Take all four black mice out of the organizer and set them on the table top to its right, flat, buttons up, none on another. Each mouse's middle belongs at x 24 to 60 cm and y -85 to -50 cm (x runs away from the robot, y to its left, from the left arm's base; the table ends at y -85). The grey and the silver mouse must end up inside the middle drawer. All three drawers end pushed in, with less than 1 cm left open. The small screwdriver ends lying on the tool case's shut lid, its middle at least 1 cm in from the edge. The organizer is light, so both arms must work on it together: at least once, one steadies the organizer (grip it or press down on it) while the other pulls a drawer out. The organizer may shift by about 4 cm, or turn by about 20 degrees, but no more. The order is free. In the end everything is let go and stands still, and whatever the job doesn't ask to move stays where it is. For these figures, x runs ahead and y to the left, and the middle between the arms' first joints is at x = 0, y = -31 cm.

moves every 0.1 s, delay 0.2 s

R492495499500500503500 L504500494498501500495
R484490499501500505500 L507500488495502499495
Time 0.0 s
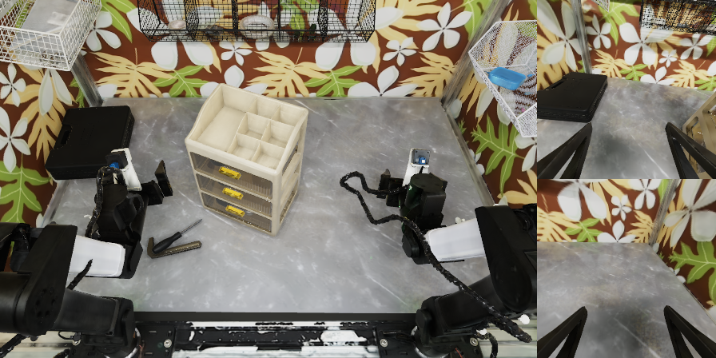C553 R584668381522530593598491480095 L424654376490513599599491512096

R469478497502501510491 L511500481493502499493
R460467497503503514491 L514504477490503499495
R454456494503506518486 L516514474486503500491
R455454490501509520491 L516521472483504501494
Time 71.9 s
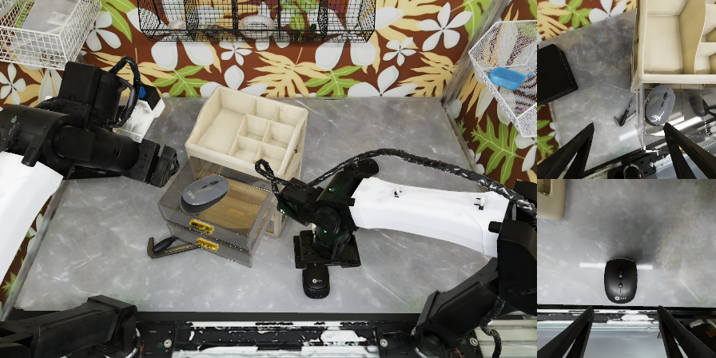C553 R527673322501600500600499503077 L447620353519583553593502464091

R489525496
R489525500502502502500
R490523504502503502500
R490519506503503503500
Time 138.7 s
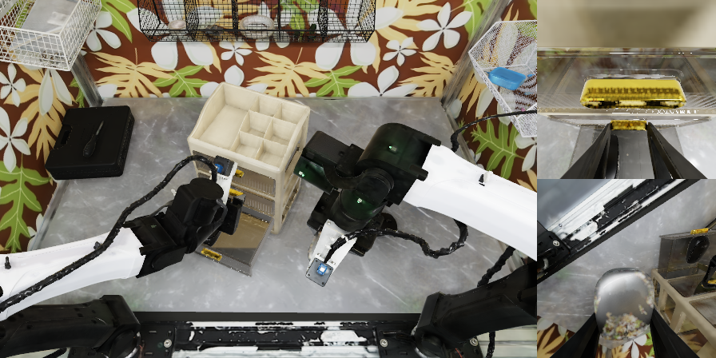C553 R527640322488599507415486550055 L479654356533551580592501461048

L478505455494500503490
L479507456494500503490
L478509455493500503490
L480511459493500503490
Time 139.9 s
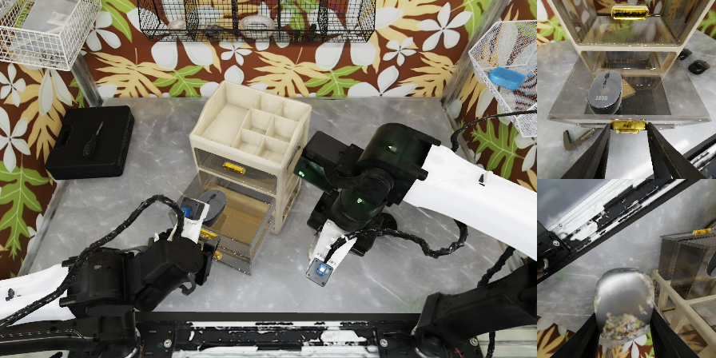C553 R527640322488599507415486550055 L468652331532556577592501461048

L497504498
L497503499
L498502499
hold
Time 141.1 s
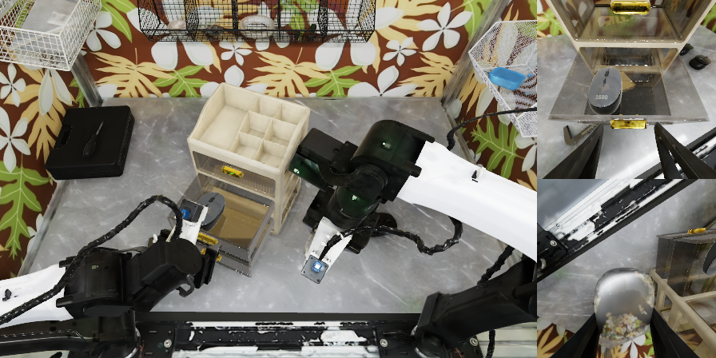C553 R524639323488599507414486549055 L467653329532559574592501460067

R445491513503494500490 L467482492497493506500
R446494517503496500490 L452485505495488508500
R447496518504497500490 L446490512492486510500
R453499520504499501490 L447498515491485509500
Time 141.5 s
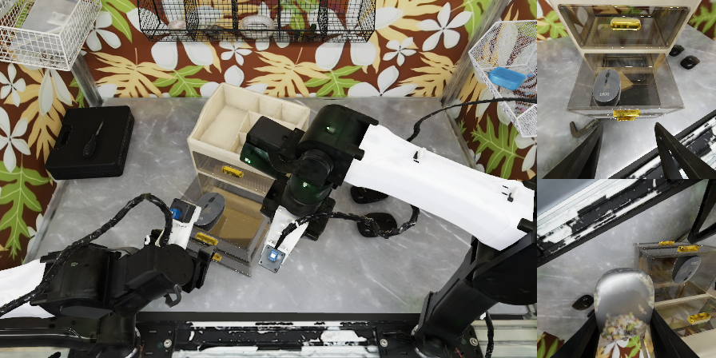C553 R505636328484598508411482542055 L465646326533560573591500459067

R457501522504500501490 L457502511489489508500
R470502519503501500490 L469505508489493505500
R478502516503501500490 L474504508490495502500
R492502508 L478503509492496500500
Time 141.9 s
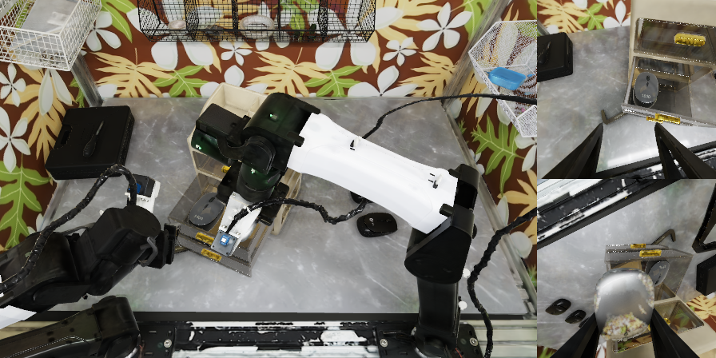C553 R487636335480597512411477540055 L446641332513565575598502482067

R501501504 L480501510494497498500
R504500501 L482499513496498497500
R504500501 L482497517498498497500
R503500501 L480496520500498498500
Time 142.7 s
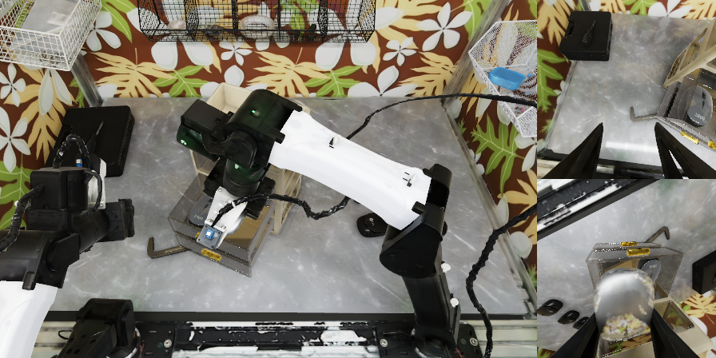C553 R483636337481597513411477540055 L422641338491573568599500512067

L465489526509504501500
L471488524510505502500
L477488522510507502500
L490489518509508502500
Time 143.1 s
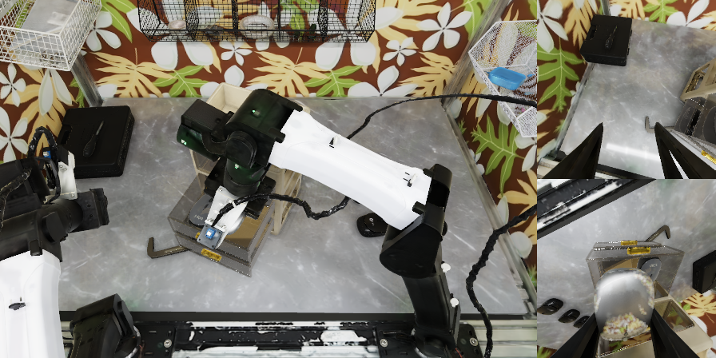C553 R484636338481597514411477540055 L408640342485572568598500521067

L498491514507507501500
L502493511505506501500
L502495509504505500500
L502496508504504500500
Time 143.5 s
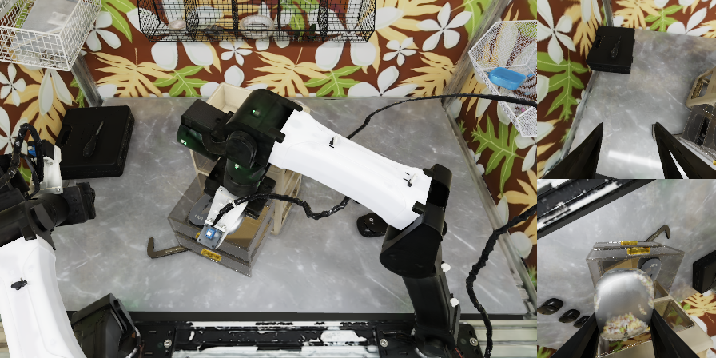C553 R484636338481597514411477540055 L403639345486568572598501519067

L501497507503503500500
L501498506502502500500
L500500504
L500501502
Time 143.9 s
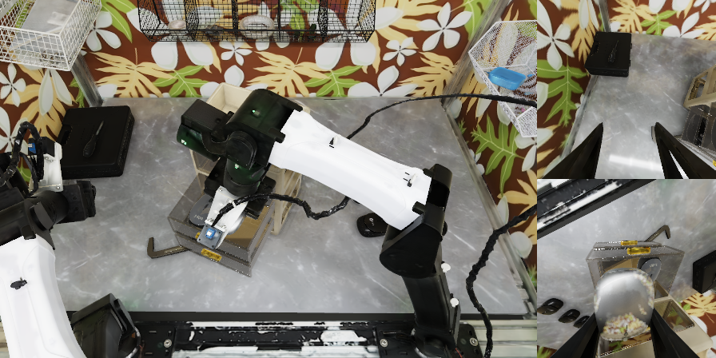C553 R484636338481597514411477540055 L404637347488566574599501516067

hold
hold
hold
L501502499
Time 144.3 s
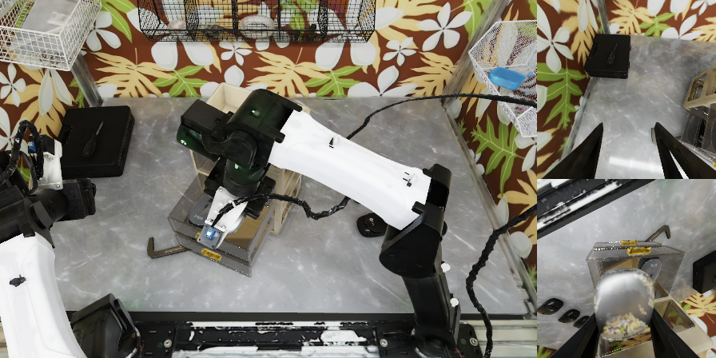C553 R484636338481597514411477540054 L404637348488565575599501515067

L501502499
L500502499
L500502499
L500502499
hold
L500502499
R499509506499500498490 L500502499
R497518512498500496490 L500502499
R496529516496501493490 L499501499
R497536518495500491490 L499501499
R500538516494500490490
R503535511494499491490
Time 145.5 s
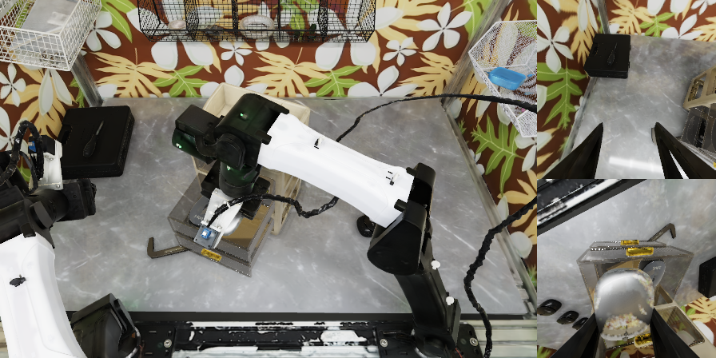C553 R482642340486598512410482541054 L404637348488565575599501515067

R504524505495499493490
R504519501496499494490
R504517500496499495490
R505517500496500495490
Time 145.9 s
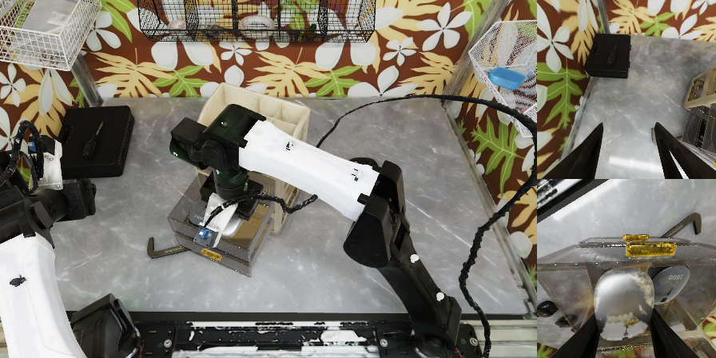C553 R481653344495600508409492542054 L404637348488565575599501515067

R505516500496500496490
R505515499496500496490
R505514499496500497490
R505516498496500496490
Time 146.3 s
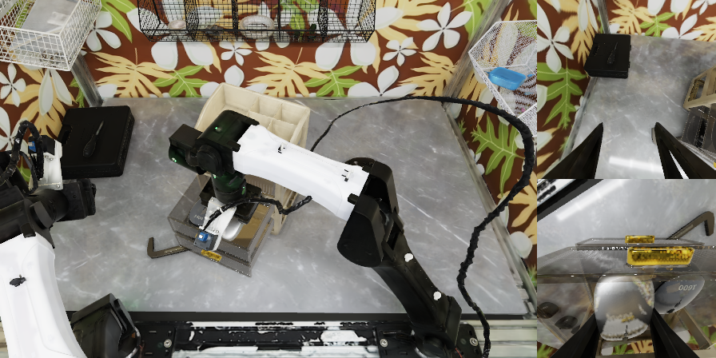C553 R481657344498600506409496541054 L404637348488565575599501515067

R504517498496500496490
R504516498496500497490
R504513498497500498490
R504510498497500498490
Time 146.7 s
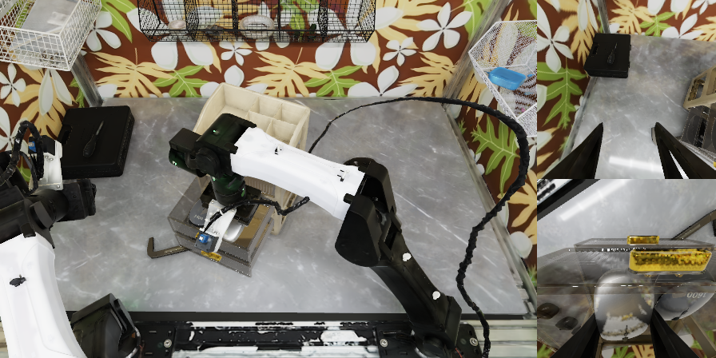C553 R482660344501600505409499542054 L404637347488566575599501515067

R503506499
R502504499
R502503499498500500514
R502502499498500500512
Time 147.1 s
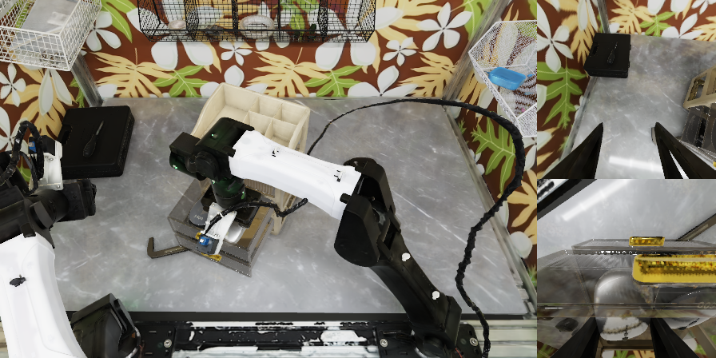C553 R482662344502600504409500541054 L404637347488566574599501515067

R502502499498500499511
R503501499
R503501499
R503501498
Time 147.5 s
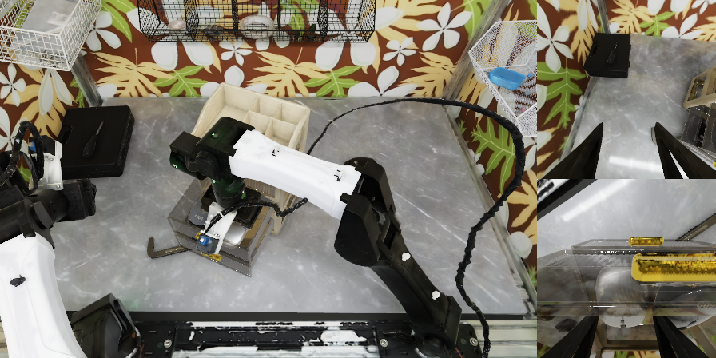C553 R482662344502600504409500542065 L404637347488566574599501515067

R503501498
R503501499
R503501499
R502501499
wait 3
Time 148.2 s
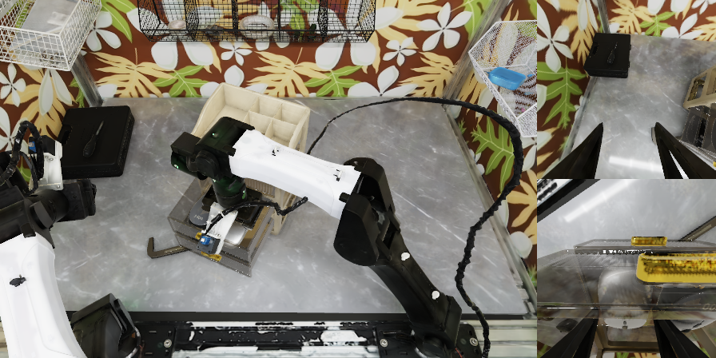C553 R483662344503600503409502542065 L404637347488566574599501515067

hold
R499491500501500502500 L509502497499500499500
R499482499502500504500 L518503495498501498500
R498468498504500507500 L534506490497502497500
R499456497505500510500 L543509485495502495500
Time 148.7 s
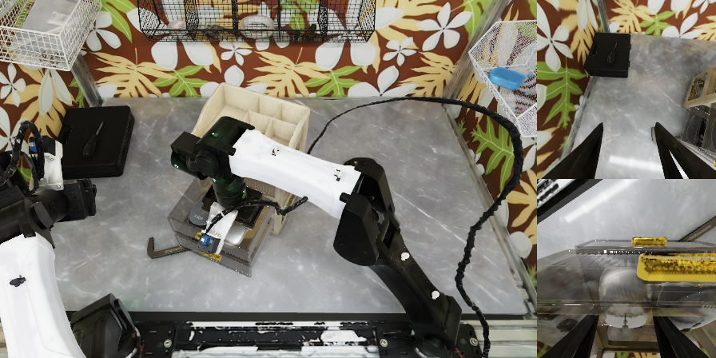C553 R483662344502600503409501542065 L405638347489566574599501514067

R504443493507500513500 L545511481494501495500
R511433490509499516500 L540510478494500495500
R528448481505498511500 L533512478494499496500
R542471475501496504500 L529511478495499497500
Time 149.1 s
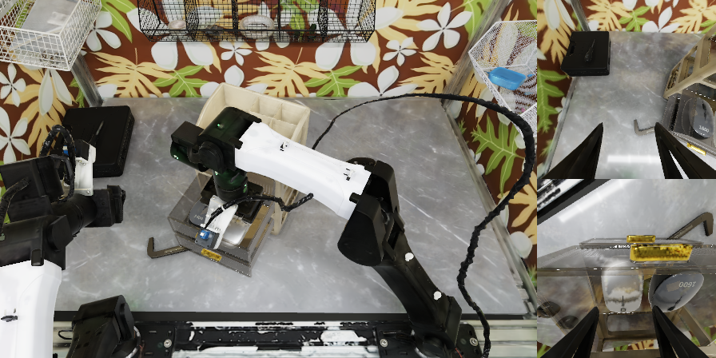C553 R483653344496600506409494542065 L421638344499567574600499502067

R550493472498495498500 L526510479497499498500
R551503473497494497500 L523509480498500499500
R554504473497495498500 L520509481500500501500
R557502472498495500500 L517509483501500502500
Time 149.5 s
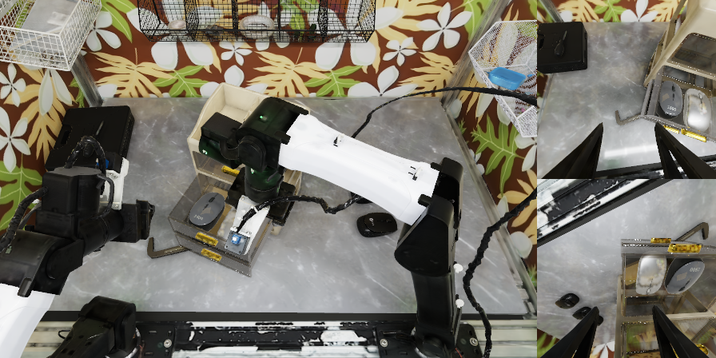C553 R498645335496600504408495538065 L436640338510570571599496489067

R556501474499496502500 L516509484503501502500
R552503475499496502500 L513509486505501502500
R539504481500496503500 L514510487507502502500
R528505486500497503500 L516510489508502501500
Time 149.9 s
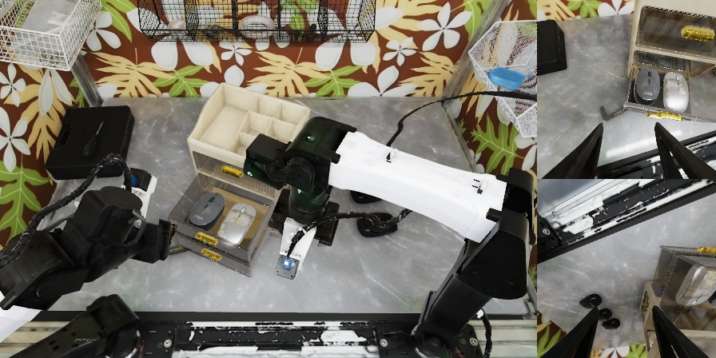C553 R518647326501600499406502535065 L448643331520570568597497475067

R513503493501498503500 L520514489510502500500
R505501498501499503500 L524517489511502498500
R500500500501499503500 L526518499511500497500
L527515511510497494500
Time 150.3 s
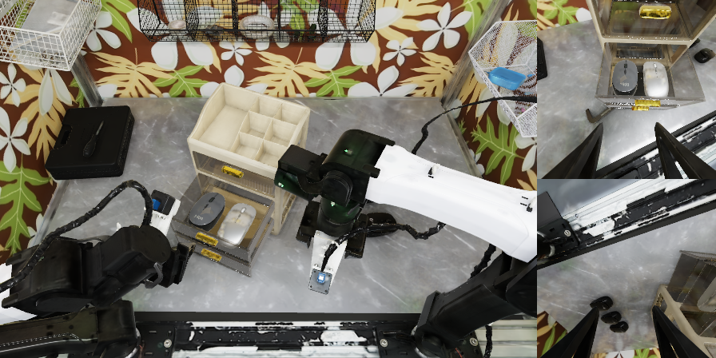C553 R527648321502600498405502532065 L457647324529567568592501460067

L522506526509494493500
L521499532507496493500
L523494539507498494500
L527494540507502495500
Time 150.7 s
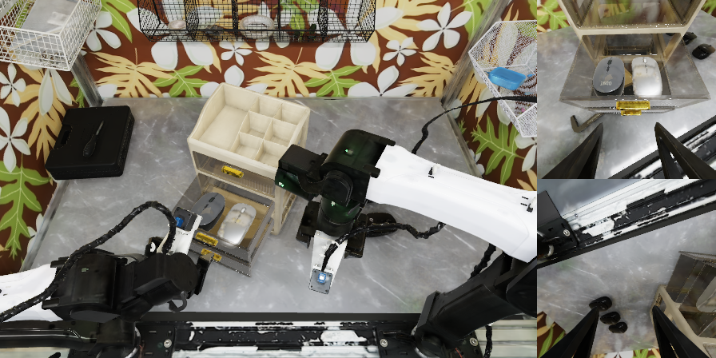C553 R527649322501600497405502531065 L464654326529562573592503461067

L531494544508505496500
L533492547509506495500
L534489547509506494500
L533487545510506493500
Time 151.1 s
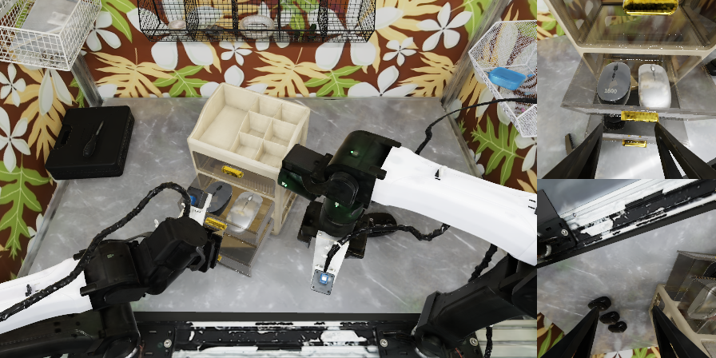C553 R527648322499600499405499531065 L468656339526560576594503465067

L530484538510506492500
L526480534510505491500
L523475529511503491500
L520475527510502492500
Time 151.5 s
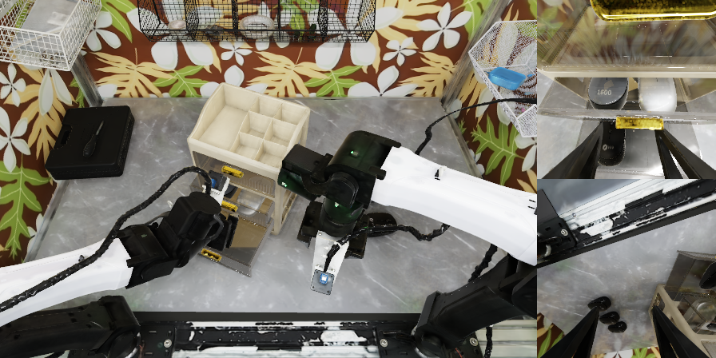C553 R527648322499600499405499531065 L474660351528559576593505463067

L516476520508502493500
L511478514507501493500
L508480509506501494500
L506483507505500495500
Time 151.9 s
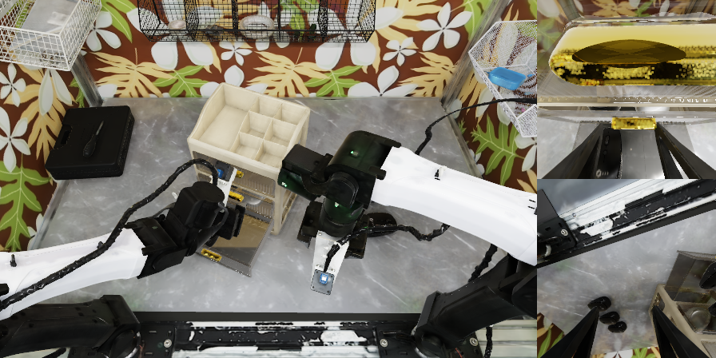C553 R527648322499600499405499531065 L478658357531555578592503461067

L505485507504500496500
L504486506504500496500
L504487506504500497500
L502491504503500498500
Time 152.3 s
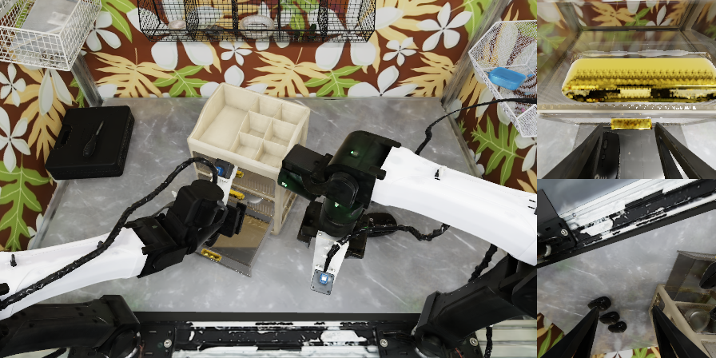C553 R527648322499600499405499531065 L479656358533552579592502460067

L502492503
L502494503
L501495502
L500498501
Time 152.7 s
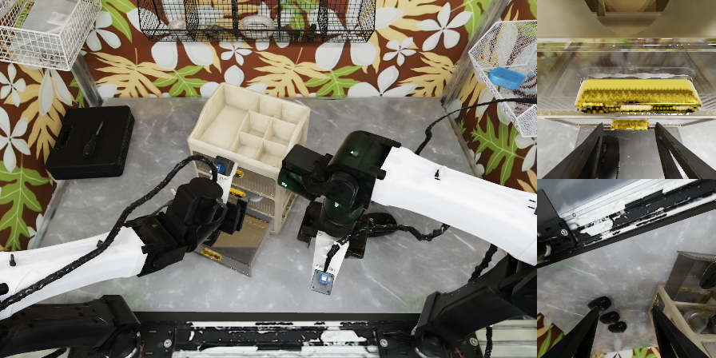C553 R527648322499600499405499531065 L480655358534550580592502460067

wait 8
R493501503 L497497493
R485503506501500501500 L493496485
R468505513502500502500 L480496478499499501500
R452505520504501504500 L466504472495498505500
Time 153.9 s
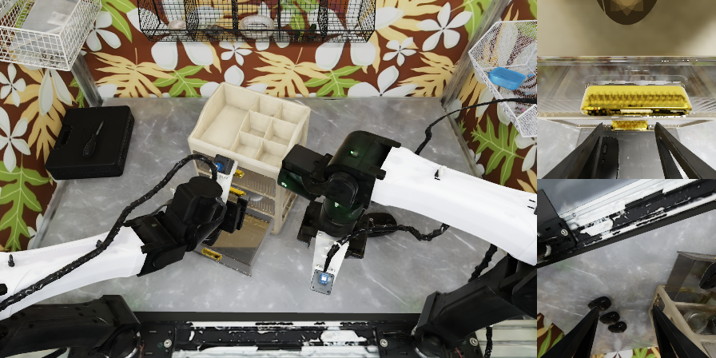C553 R527649322499600498405500531065 L480652359534548581592501460067

R436505527507502507505 L445521479488495511500
R428507529508503508505 L430535488483493516500
R426508532509504509505 L421543492479491518500
R424508533510504510500 L426544488477493516500
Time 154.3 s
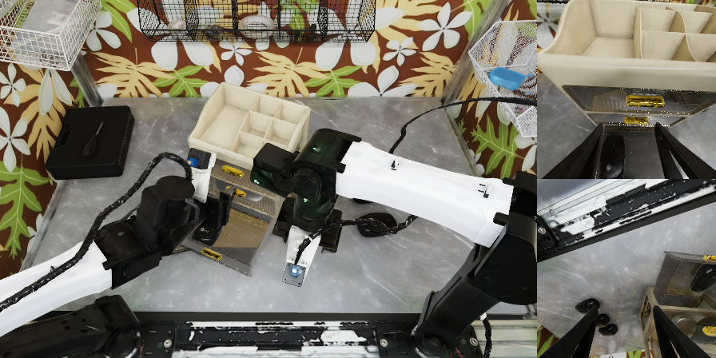C553 R514652326499600499405499531069 L470641356533540585594498465067

R425509533510505511500 L435538482477495511500
R425509532511506511500 L441531480478495507500
R429509530510506512500 L448526479481495503500
R434508528510506511500 L452525477482494501500
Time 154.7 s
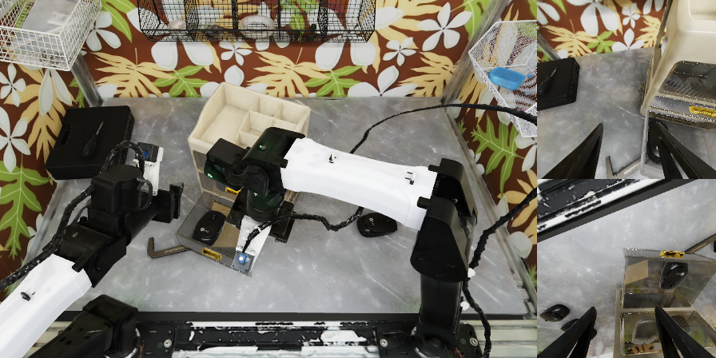C553 R492656335491599505406490534072 L442645358511552585599504485067

R447505522508505510500 L455523476484494498500
R457503518508505509500 L457520476487493496500
R472500511506503506500 L460518477489493495500
R482498507505502504500 L465517478491493494500
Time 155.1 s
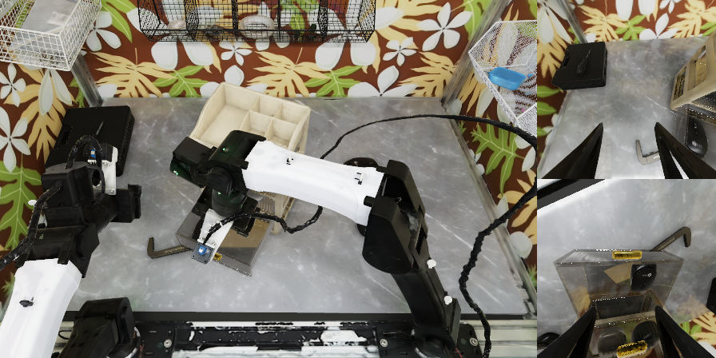C553 R475661342483598512409480537072 L419646355494559581600506503067

R487497506504502503500 L476516482492496493500
R489498505503502503500 L485516485493499493500
R489498504503501503500 L500517490493503493500
R489499504503501503500 L509516492494505493500
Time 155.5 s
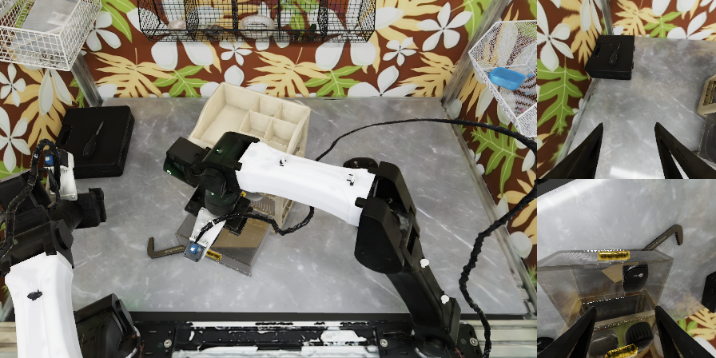C553 R472661343482597514410478537072 L402646349482560578598505519067

R491499503503501502500 L515516494494505493500
R493500502 L515516494494505493500
R496500501 L514516494494504493500
L513516494494503493500
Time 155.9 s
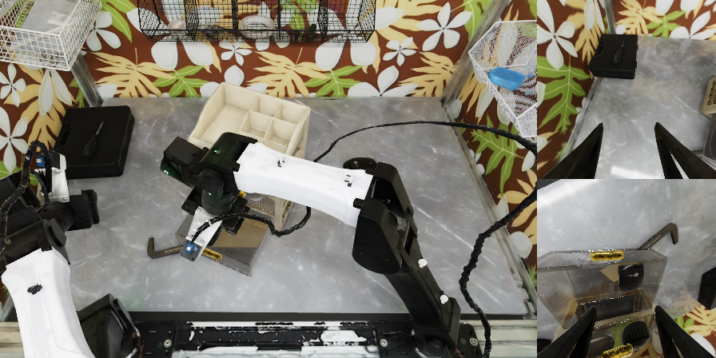C553 R470661344480597516411475538072 L400646349482561578598505519067

L511515494494503494500
L508512495495501495500
L506510496496501497500
L503506498
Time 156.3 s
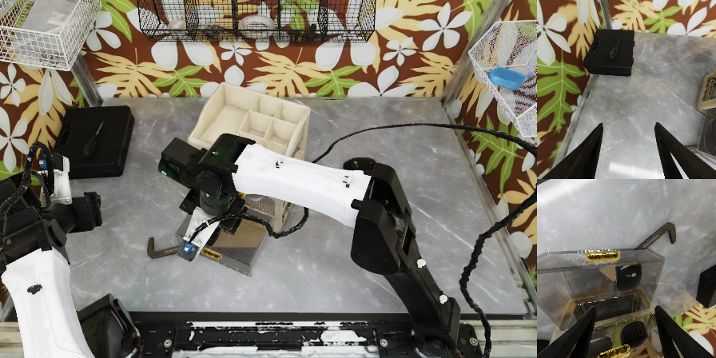C553 R469661344480596517411475538072 L402648348486563576599502516067

L501504499
L500503500
L499502500
L499502500
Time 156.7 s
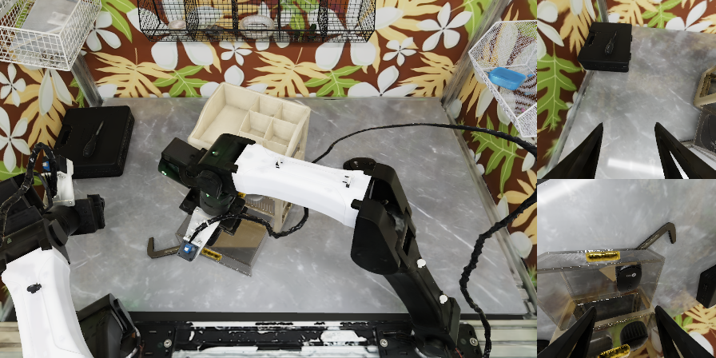C553 R469661344480596517411475538072 L404649347488565575599501515067

L499502500
hold
hold
hold
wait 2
